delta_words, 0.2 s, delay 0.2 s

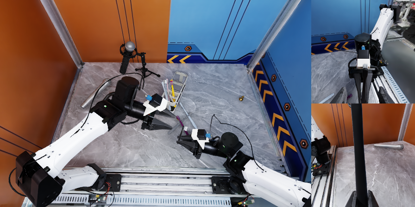R 101 672 244, -96 9 27, 27 0 96, 14. L 49 532 261, 94 21 -27, -27 -1 -96, 42. Camera 849, 0 85 53, 100 0 0

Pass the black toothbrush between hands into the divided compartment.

R left 1 up 6 away 1 cw 1 close 14 L right 0 open 1
